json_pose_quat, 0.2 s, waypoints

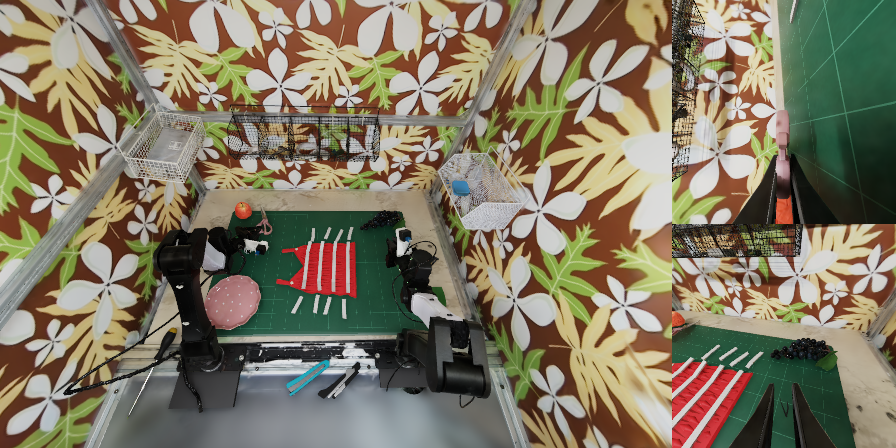R 344 -283 156, 95 24 -21, 24 -97 0, 20. L 477 235 43, 77 -60 -22, -23 6 -97, 9. Camera -119 -60 880, 60 -3 -80, -2 -100 2
{"right": {"position": [0.344, -0.283, 0.156], "rotation": [0.078, -0.773, -0.093, -0.623], "gripper": 0.020}, "left": {"position": [0.477, 0.235, 0.043], "rotation": [0.246, -0.375, 0.685, -0.574], "gripper": 0.009}}

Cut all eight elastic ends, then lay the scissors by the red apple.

{"right": {"gripper": 0.019}, "left": {"position": [0.483, 0.232, 0.035], "rotation": [0.253, -0.379, 0.734, -0.504], "gripper": 0.032}}
